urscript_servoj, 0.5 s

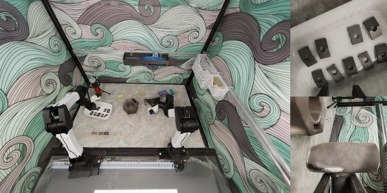R joints -3 97 36 42 -57 -103, 384 -179 155, 55 82 -19, 15 12 98, 20. L joints 4 113 88 -57 12 45, 404 298 93, 16 -20 -97, -67 -74 5, 31. Camera -146 -61 882, 62 -10 -77, -12 -99 3
servoj([-0.0528, 1.7001, 0.6287, 0.7290, -0.9965, -1.8013]) # right
rq_move(201) # right
servoj([0.0641, 1.9663, 1.5284, -0.9889, 0.2100, 0.7784]) # left
rq_move(171) # left

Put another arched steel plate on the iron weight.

rq_move(255) # right
servoj([0.0476, 2.0505, 1.5088, -0.8200, 0.1395, 0.5673]) # left
rq_move(174) # left
